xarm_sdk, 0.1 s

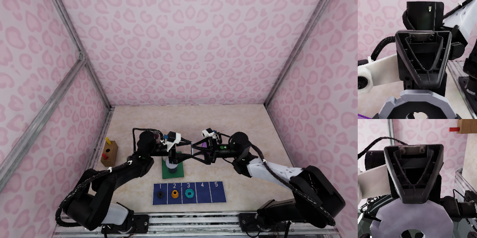R 230 -4 252, 0 100 0, -2 0 -100, 82. L 239 17 255, -1 -100 0, -100 1 0, 61. Camera -115 61 884, 64 0 -77, -1 -100 -1
right.set_servo_cartesian([230.3, -4.3, 252.4, -90.2, 1.2, 0.1])
right.set_gripper_position(759)
left.set_servo_cartesian([239.0, 16.8, 254.7, 117.5, -89.9, -28.1])
left.set_gripper_position(566)

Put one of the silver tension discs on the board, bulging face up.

right.set_servo_cartesian([236.1, -3.2, 259.6, -89.8, 0.1, -0.9])
right.set_gripper_position(753)
left.set_servo_cartesian([239.0, 16.8, 254.8, 118.7, -89.9, -29.3])
left.set_gripper_position(519)
